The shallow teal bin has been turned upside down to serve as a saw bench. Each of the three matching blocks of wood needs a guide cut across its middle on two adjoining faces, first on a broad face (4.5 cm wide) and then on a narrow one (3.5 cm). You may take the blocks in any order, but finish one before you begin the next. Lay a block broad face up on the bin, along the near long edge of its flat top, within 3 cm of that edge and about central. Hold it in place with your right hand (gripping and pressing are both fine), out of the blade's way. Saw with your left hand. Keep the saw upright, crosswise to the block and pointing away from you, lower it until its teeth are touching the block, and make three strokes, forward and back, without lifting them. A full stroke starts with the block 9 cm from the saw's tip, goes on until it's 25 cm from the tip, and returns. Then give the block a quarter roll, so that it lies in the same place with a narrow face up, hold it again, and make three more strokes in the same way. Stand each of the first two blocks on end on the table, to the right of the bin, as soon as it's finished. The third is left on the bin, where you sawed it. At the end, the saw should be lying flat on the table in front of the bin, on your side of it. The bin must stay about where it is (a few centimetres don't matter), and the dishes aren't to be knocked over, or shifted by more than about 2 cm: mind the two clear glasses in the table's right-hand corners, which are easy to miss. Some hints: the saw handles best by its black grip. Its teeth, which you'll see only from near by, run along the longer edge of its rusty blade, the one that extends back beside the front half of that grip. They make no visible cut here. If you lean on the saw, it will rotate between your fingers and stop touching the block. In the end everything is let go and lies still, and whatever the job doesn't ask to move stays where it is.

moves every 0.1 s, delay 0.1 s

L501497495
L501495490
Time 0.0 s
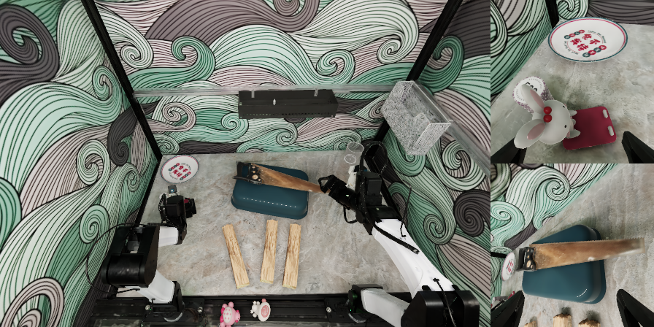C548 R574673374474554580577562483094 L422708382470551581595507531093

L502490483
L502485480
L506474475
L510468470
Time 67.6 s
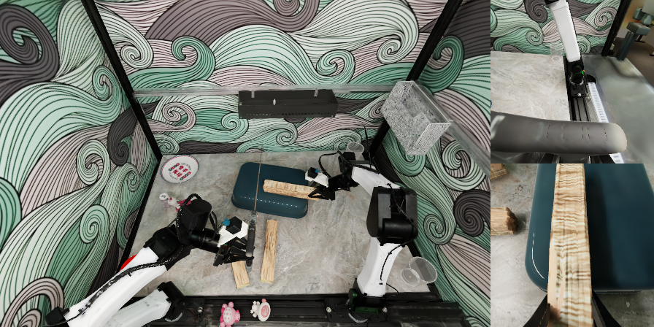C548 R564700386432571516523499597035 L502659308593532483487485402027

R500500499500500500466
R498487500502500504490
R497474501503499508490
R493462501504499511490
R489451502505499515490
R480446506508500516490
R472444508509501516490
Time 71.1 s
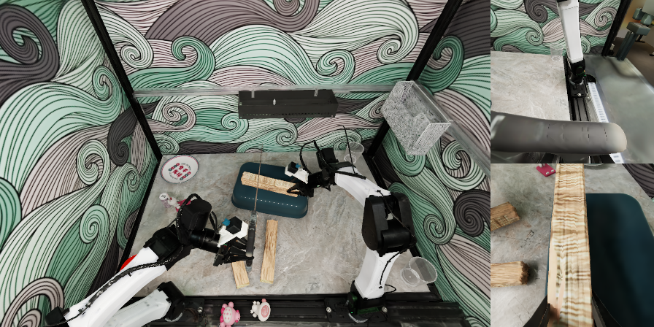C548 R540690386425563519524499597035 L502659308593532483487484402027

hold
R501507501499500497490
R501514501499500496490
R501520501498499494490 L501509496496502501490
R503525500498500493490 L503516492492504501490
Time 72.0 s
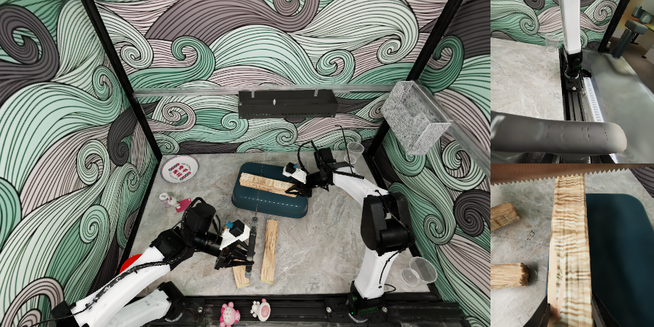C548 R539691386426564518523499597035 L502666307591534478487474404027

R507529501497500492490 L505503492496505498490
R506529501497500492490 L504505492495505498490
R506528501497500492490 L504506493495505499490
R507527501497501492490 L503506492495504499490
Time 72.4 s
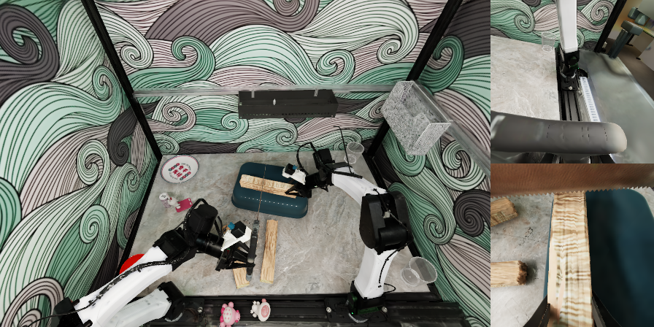C548 R539693386427566517523500597035 L503668306591533475484471406027

R507526501498501492490 L504506492495504499490
R507525500498501493490 L503503492496504499490
R506524500498500494490 L502502492496504499490
R506523499497500494490 L501500493496503499490
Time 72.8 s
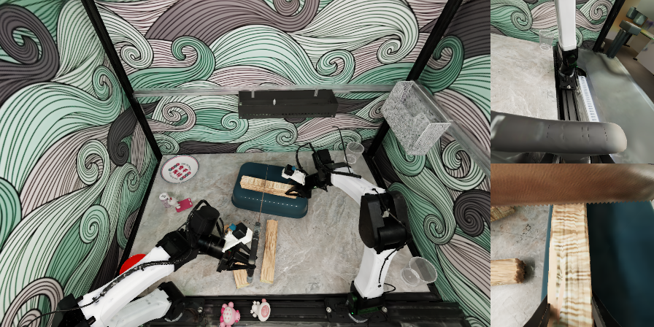C548 R539694386428567518523499597035 L504669305591532473483470406027

R506523499497500494490 L501500492496503499490
R506523499497500495490 L501500493496503500490
R505522499497500495490 L501500493496503500490
R505519499497501495490 L500500494497503500490
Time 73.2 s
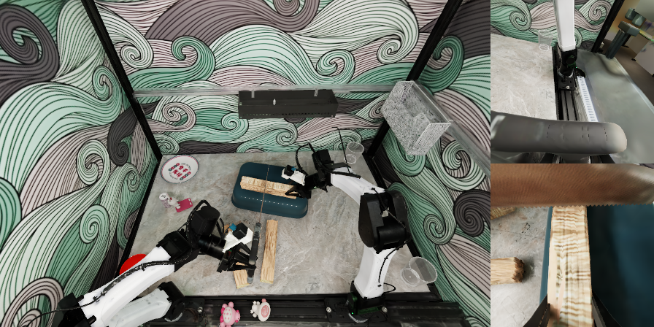C548 R539696387429568517522499597035 L504669304590531471481468407027

R505514498498501496490 L500501497
R503508497
R501505497
R500502498
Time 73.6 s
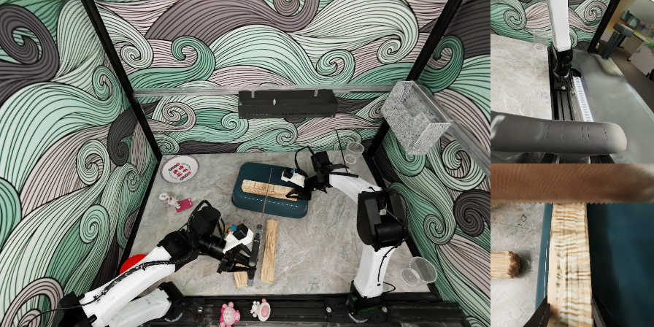C548 R541699386431571516523500597035 L504669303590531469480467408027

hold
hold
R500500499 L500510500
R500500500 L501520501
L499522498496500503490
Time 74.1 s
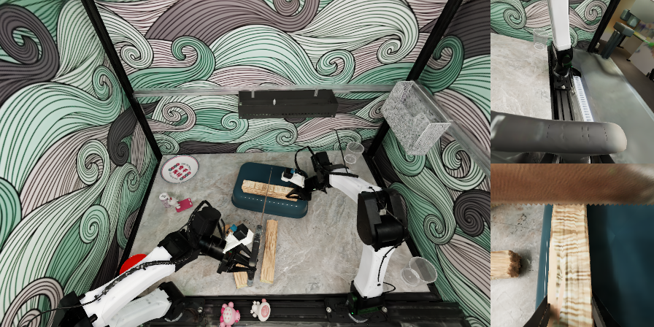C548 R541700386431571516523500597035 L504671303590531469480466408027

L498518497493500504490
L499512507492500505490
L501511516492501505490
L507509541491501505490
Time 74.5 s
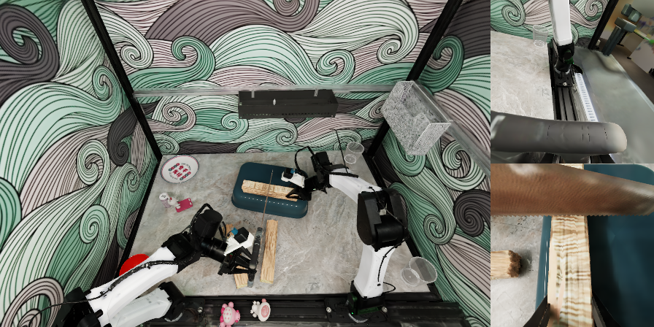C548 R541700386431571516523500597035 L504675304590531468478468408027

L511505564489499506490
L514504584489497507490
L513506591490496508490
L510506581491497507490
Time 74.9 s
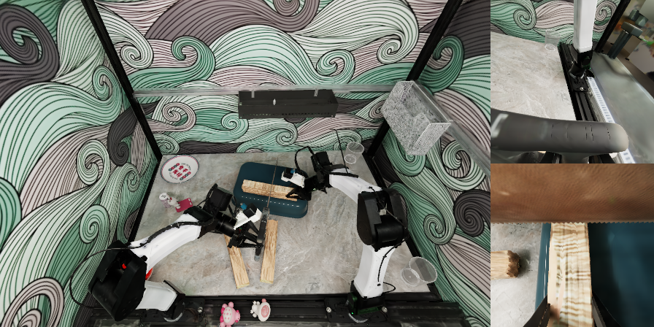C548 R541700387432571517524500597035 L511676327589531467478466409027

L507506569491497507490
R500500498 L500506539492497506490
R500500498 L496506517492497506490
R500500497 L487506481492497506490
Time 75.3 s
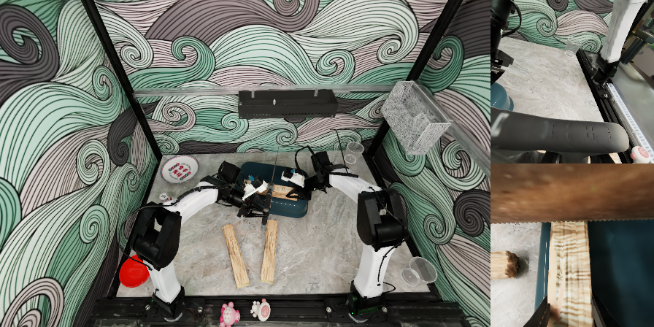C548 R541700387432571517524499597035 L517676349590530468479466409027

R500500497 L484504459491496506490
R500500497 L476504428490496507490
R500500497 L472500406487496508490
L474499398487497507490
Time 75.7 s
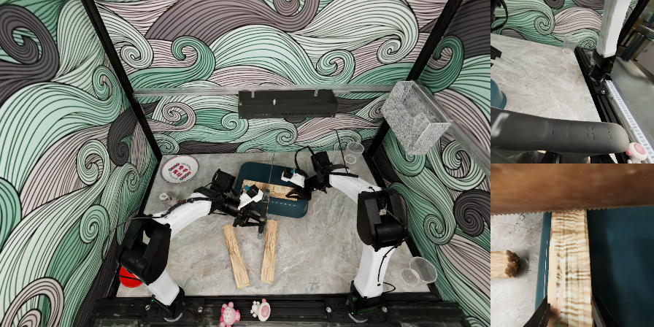C548 R541700387432571517523499597035 L512677338590531470480468407027

L477500403488497506490
L482501429491497505490
L486502452493497504490
L496503490495497504490
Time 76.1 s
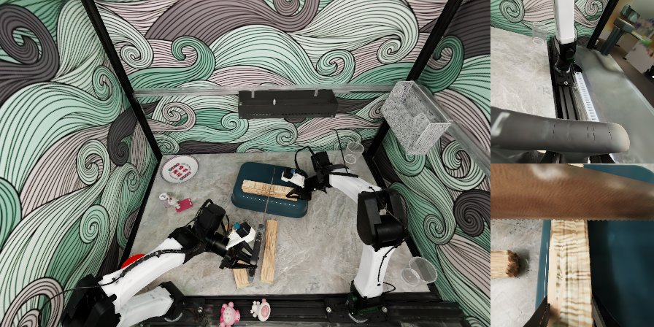C548 R541700387431571517523499597035 L504676305588531465477463410027

L501505516497497504490
L509505549497497504490
L513502572495496504490
L516501590494496505490
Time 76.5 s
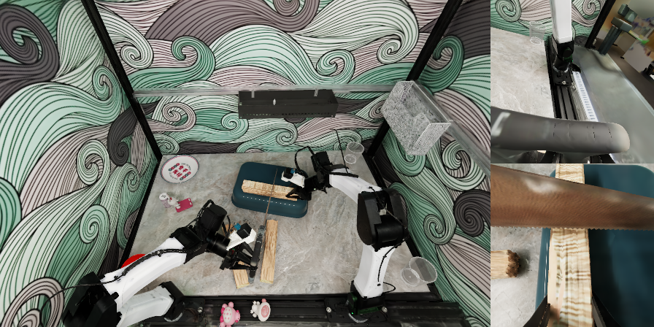C548 R541700387431571517523499597035 L506676310588530464476463410027

L515503593494496506490
L512503581493497506490
L508504568493498506490
L501504539493498506490
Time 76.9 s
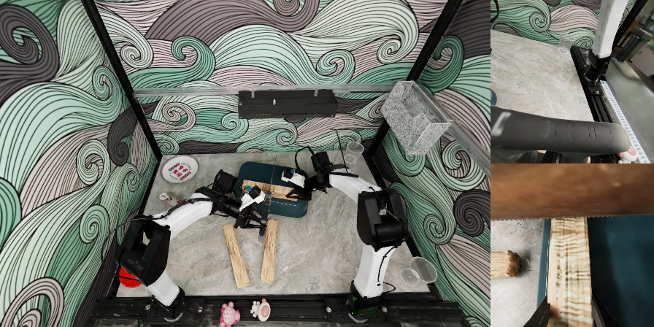C548 R541700387431571517523500597035 L515676342589531468479464409027

L496504518493498506490
L488504482492497506490
L484503459492496505490
L476502427491496506490
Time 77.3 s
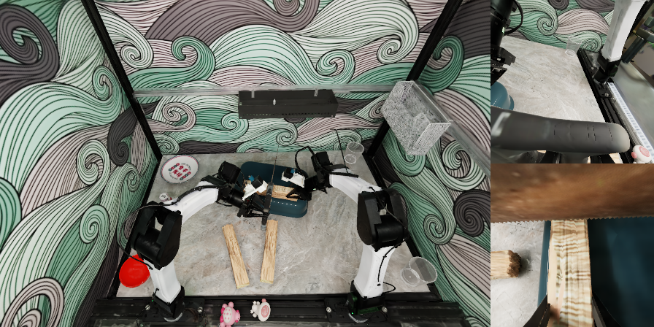C548 R541700386431571517523500597035 L516677348590531468479467408027

L472498405488496507490
L475498399487497507490
L477499405489498505490
L482500430492497504490
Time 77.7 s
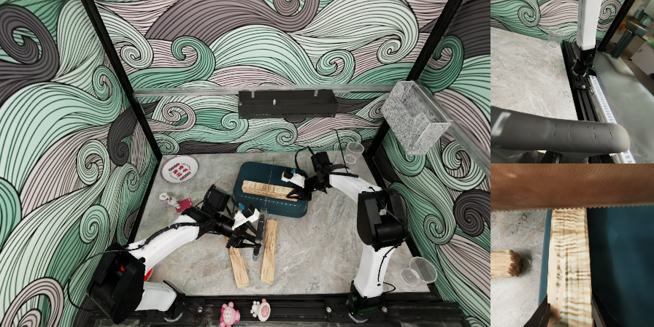C548 R541700386431571516523500597035 L508676319589532467479464409027

L486501452494497504490
L496502490496497504490
L502504516497497503490
L509505549497497503490
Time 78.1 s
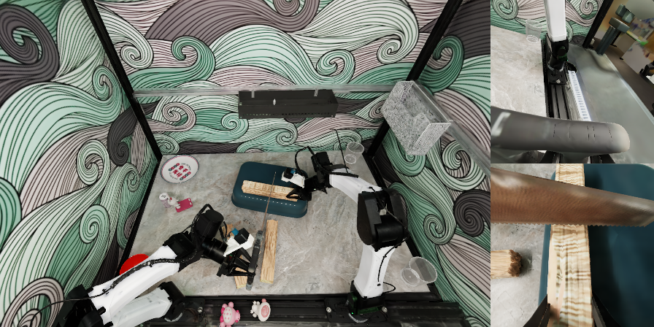C548 R541700386431571516523500597035 L504676303588531464476463410027

L513502572496496504490
L516501590495496505490
L515503593494496506490
L512504581493498506490
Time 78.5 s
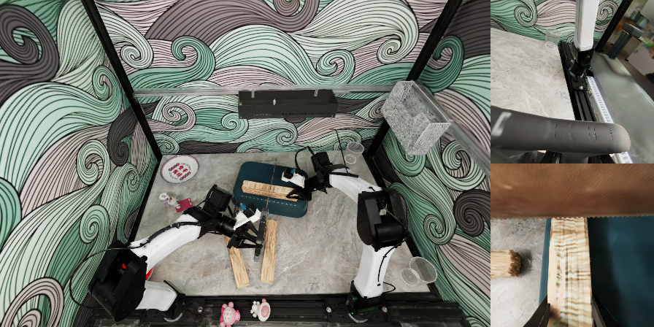C548 R541700386431571516523500597035 L511676327589531467479464409027

L508504569493498506490
L501504539493498506490
L496504517493497506490
L488505481492497506490
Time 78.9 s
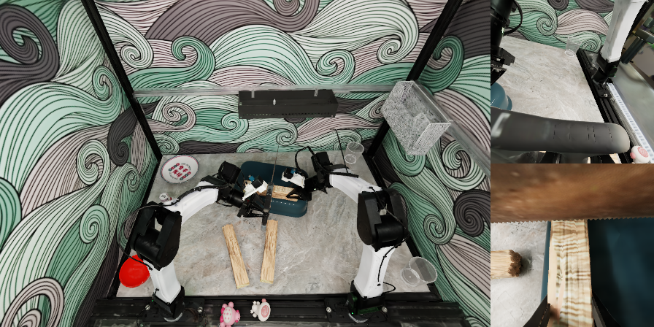C548 R541700386431571516523500597035 L517676349590530468479465409027

L484503459492496506490
L477503427491496506490
L472499405488496507490
L474498398487497506490
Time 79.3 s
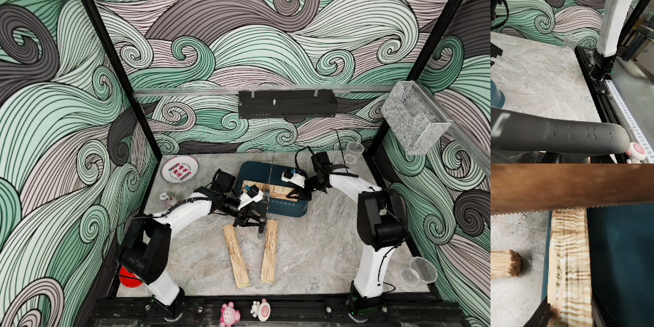C548 R541700386431571516523500597035 L512677337590531470481468407027

L477498405489497505490
L482500431491497505490
L487501453495497504490
L496487483500496501490
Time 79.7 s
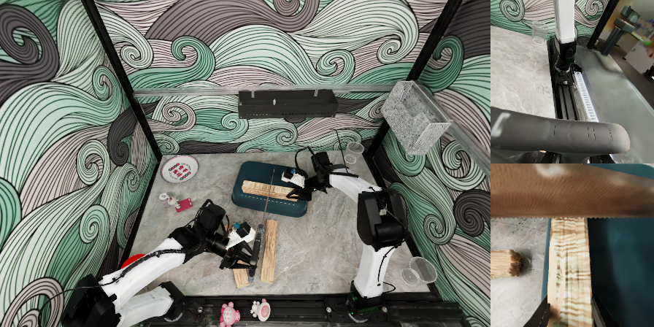C548 R541700386431571516523500597035 L504676305588531465477463410027

L501474501505496498490
L503476509506496498490
L503479509506496499490
L502484508505496499490
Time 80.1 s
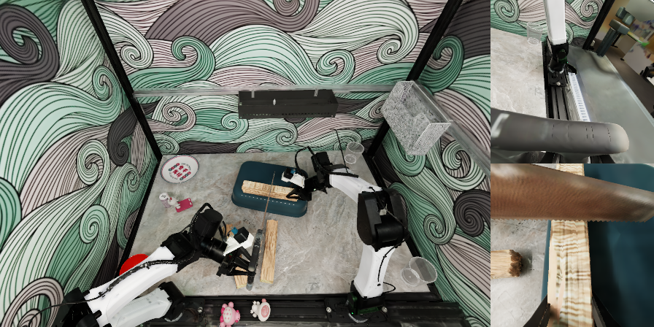C548 R541700386431571516523500597035 L504673302589530465477463410027

L501489507504496500490
L501490506504497500490
L501490506504497500490
L501490505504497499490
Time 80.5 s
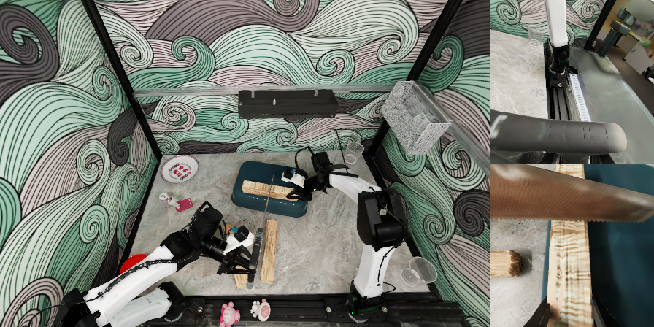C548 R541700386431571516523500597035 L504672302589531466478464409027

L501492504503498499490
L500495502
L500498501
L500500501
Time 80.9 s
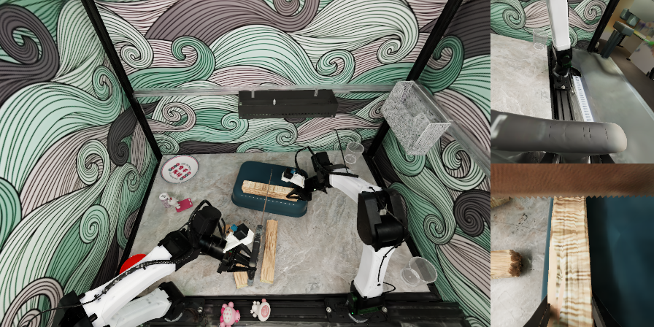C548 R541700386431571516523500597035 L504669303590531469480467408027

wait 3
R499484502503500503490 L500482501507500498490
R498467503504499507490 L499463502515499496490
R501454501505499507490 L490459513517493495490
R504441500506498508490 L481464523517489494490
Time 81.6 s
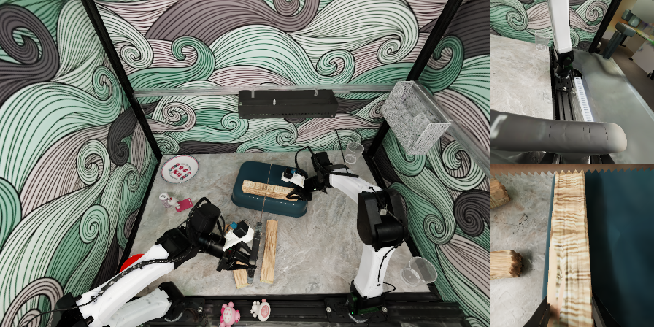C548 R541699386431571516523501597035 L504664304590532472481471406027

R504440501507498509490 L479482523512488496490
R513444496506498504490 L477500528503485500490
R524453490505499498490 L476509528498485500490
R525463490503499496490 L479510524497488500490
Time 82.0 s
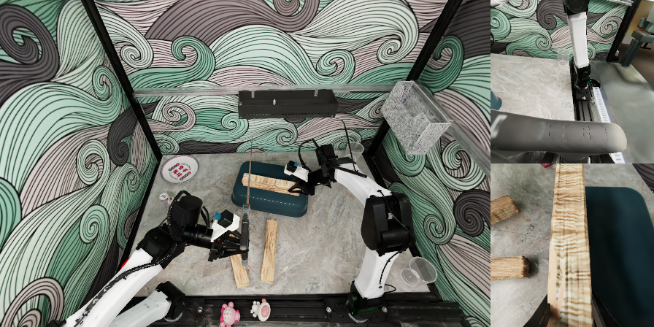C548 R542687385430569518523499597035 L497655313595529490495484401027

R532467488504499490490 L478510525498488499490
R539471488505500485490 L479512523497489498490
R539476488505500484490 L481512518497491497490
R543475487506500483490 L480513521497489497490
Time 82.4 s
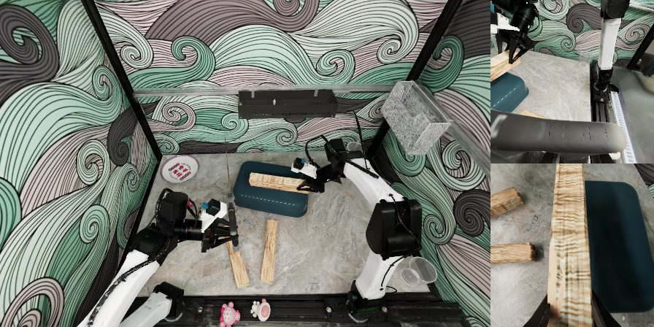C548 R550680382436575518523496597035 L490655323596528508514482403027

R545474487506500481490 L480512522497489497490
R544475488505500482490 L482510522498490497490
R546474488505500481490 L481509525498489496490
R548474486505500481490 L481509526498488496490
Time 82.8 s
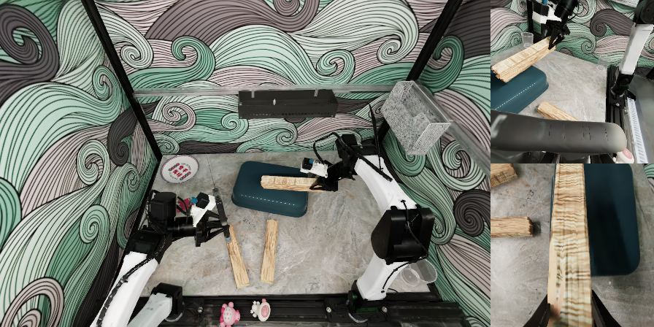C548 R561675379450584521523489597035 L483657331593528523529480407027

R546476486504500481490 L481510526498488496490
R548476485504500480490 L480510529498487496490
R549475485504500479490 L478511532498486497490
R546478486503500480490 L479511531498487497490
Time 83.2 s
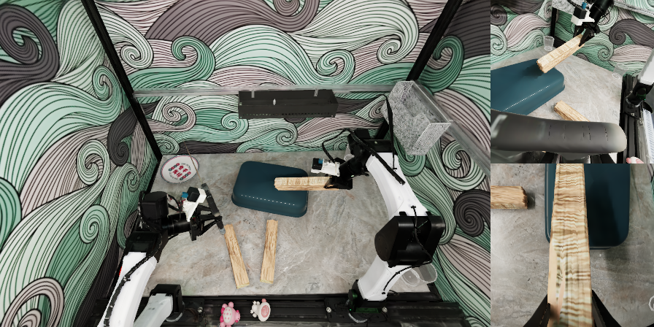C548 R573669376465590524521483596035 L476657339589526537543477413027

R549478486503500479490 L476514533498485497490
R551478486502500477490 L473516535497483498490
R545480487501500479490 L476516531497485498490
R548481487501500477490 L483513523498489499490
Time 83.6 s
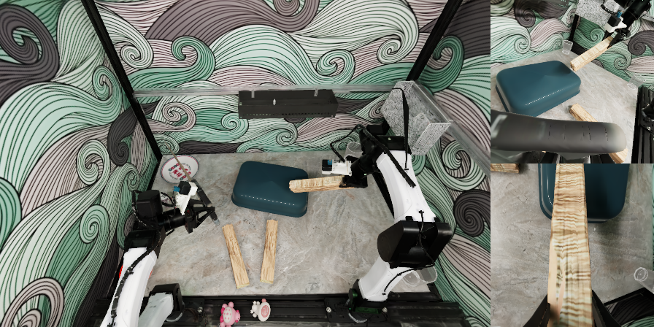C548 R585665373482595526519477596035 L469659348584525549555473421027

R551483486499500476490 L492511513500494500490
R544485488499500479490 L497509507
R547484488499500477490 L498508505
R550486489498500475490 L498509505
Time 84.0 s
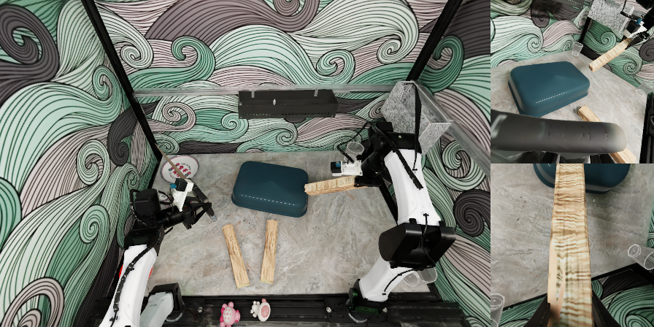C548 R597661371501597526514475596035 L466660351581525554559471425027

R556487489496500471490 L498510504
R560487490495501469490 L498508504
R560489492494501468490 L498505503
R560491494492501468490 L499501503
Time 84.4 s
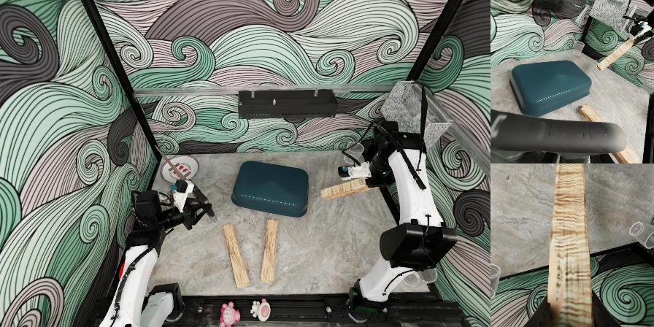C548 R607660369519596522508476597035 L466662352580525554560471425027

R561493497491501467490
R561497499490501467490
R560502501488502468490
R556505501487502471490
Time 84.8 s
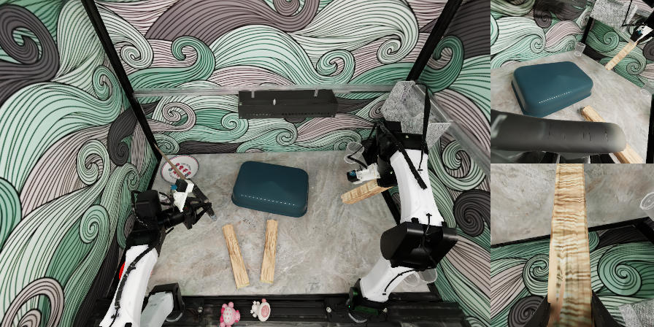C548 R620659368542589517502480598035 L466662353580525555560472425027

R549503501488503474490
R543502499489502477490
R538501497490502480490
R535501496490502483490
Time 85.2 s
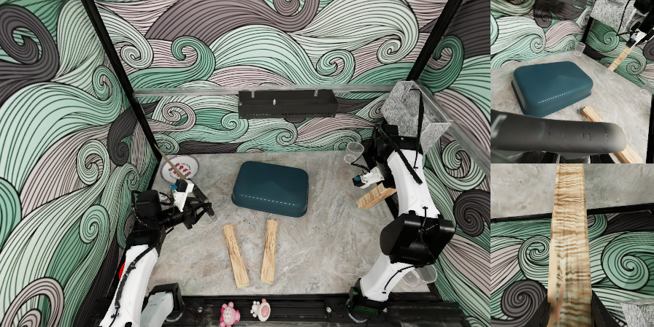C548 R629662369556582510500488599035 L466662353580525555560472425027

R532500496491503484490
R530501496491503485490
R528501495491503486490
R527501494491503486490
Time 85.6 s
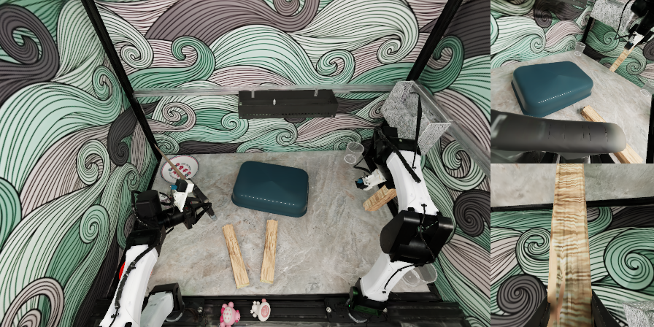C548 R633664370561579507499492600035 L466662353580525555560472425027

R528500493490503486490
R525498493491503487490
R523497493492503488490
R521495493493502489490
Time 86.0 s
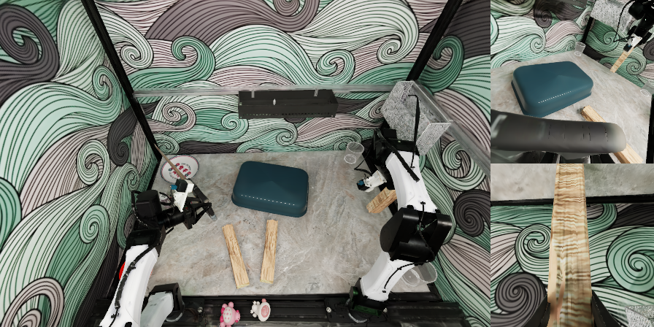C548 R635666370564577505499494600035 L466662353580525555560472425027

R520495493493502490490
R519494492493502490490
R519494492493503490490
R517494493494503491490
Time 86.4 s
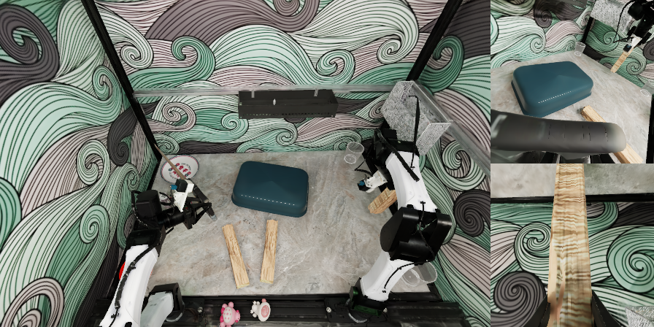C548 R636666370565576504499496600035 L466662353580525555560472425027

R513495495495502492490
R508494496497501494490
R505493497499501495490
R502494498
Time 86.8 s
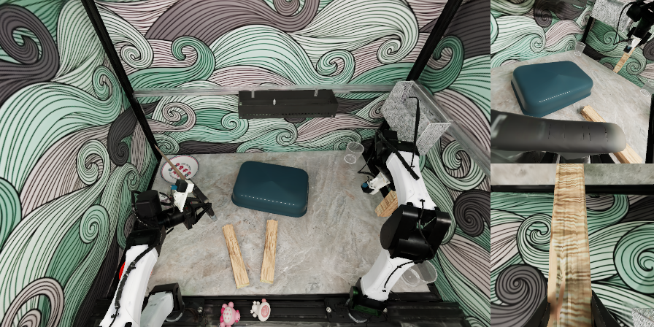C548 R639666368569572499500501600035 L466662352580525555560472425027

R501496499
R500497500
R499498500
R499498500
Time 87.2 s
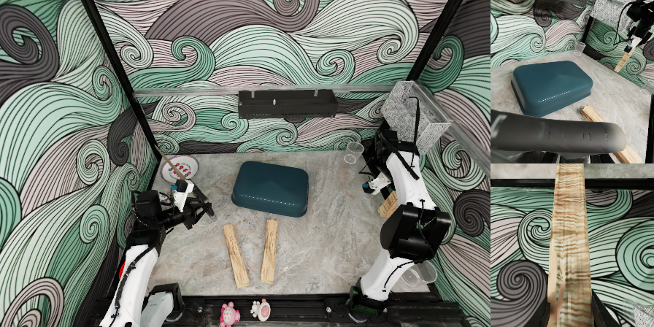C548 R640665368571570499501501600035 L466662352580525555560472425027

R499498500
R499498500
R499498500
R499498500
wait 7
R499508500
R499515500
R499521500
R499518500
R500516502
R500514502
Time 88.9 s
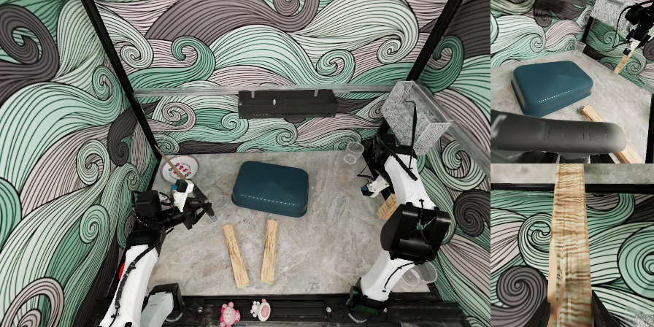C548 R640669368571571498501502600035 L466662352580525555560472425027

R500516501
R499515500
R499514501
R499513501
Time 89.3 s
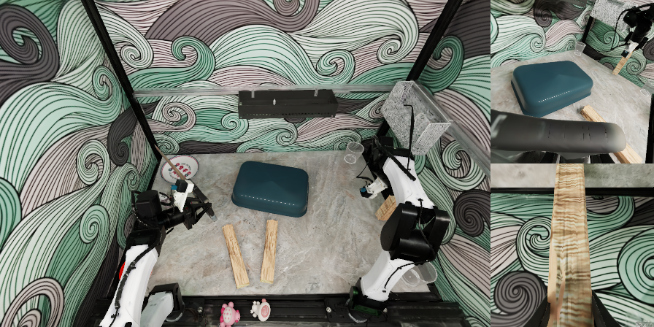C548 R640672368571570498501501600035 L466662352580525555560472425027

R499513500
R499510500
R499507499
R499505499
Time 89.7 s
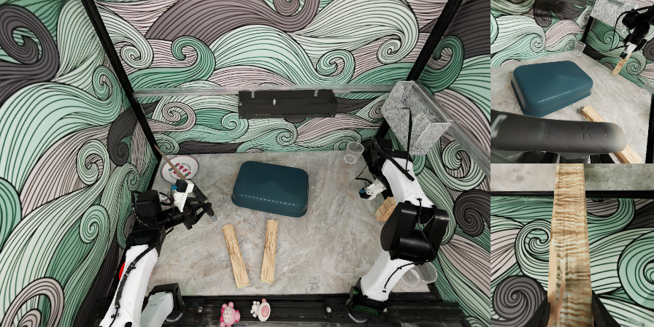C548 R640674368571570499501501600035 L466662352580525555560472425027

R499505499
R499506498
R499506498
R499505499
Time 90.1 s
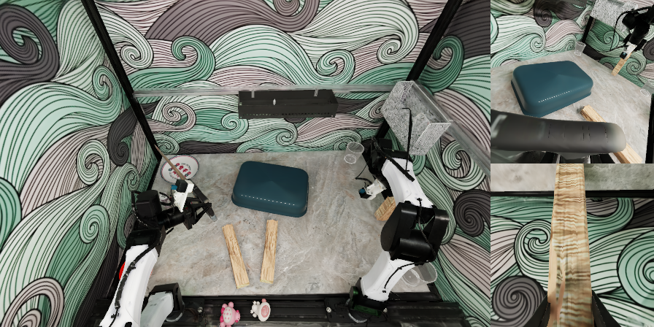C548 R640675368571570499501501600035 L466662352580525555560472425027

R499503500
hold
hold
hold
